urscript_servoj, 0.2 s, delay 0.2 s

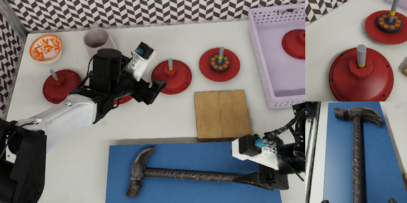R joints 16 65 50 -52 -50 -61, 188 -115 188, 2 81 -59, 100 -3 -1, 54. L joints -19 107 65 7 20 14, 464 93 114, 61 -56 -55, -67 -74 0, 89. Camera -3 -6 847, 46 11 -88, 6 -99 -10
servoj([0.2812, 1.1302, 0.8772, -0.9137, -0.8813, -1.0700]) # right
rq_move(110) # right
servoj([-0.3240, 1.8662, 1.1297, 0.1141, 0.3455, 0.2483]) # left
rq_move(13) # left

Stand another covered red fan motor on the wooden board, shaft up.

rq_move(109) # right
servoj([-0.3602, 2.0371, 1.2436, 0.1641, 0.3145, 0.2234]) # left
rq_move(12) # left
